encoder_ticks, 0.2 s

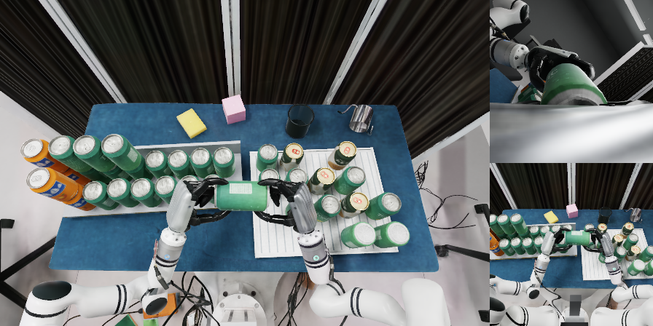R joints 28 -110 12 -78 -103 96 18, 349 -45 288, 6 99 14, 63 -15 76, 62, tips -26 85 131, -36 135 143, -42 84 99, -60 84 95, -65 80 62. L joints -31 -110 -11 -83 101 94 -8, 348 29 292, 11 -99 7, 62 12 77, 61, tips 18 84 133, 32 136 144, 34 83 89, 46 79 72, 62 74 65. Camera 198 -12 861, 38 0 -93, 1 -100 0
2368,798,2181,1158,872,3135,2251,62,-26,85,131,-36,135,143,-42,84,99,-60,84,95,-65,80,62,1698,794,1922,1105,3192,3118,1960,61,18,84,133,32,136,144,34,83,89,46,79,72,62,74,65

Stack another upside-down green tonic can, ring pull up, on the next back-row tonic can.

2368,798,2181,1158,871,3135,2250,14,-26,85,131,-36,135,143,-42,84,99,-60,84,95,-65,80,62,1698,792,1922,1108,3193,3119,1957,14,18,84,133,32,135,144,34,83,89,46,79,72,62,74,65
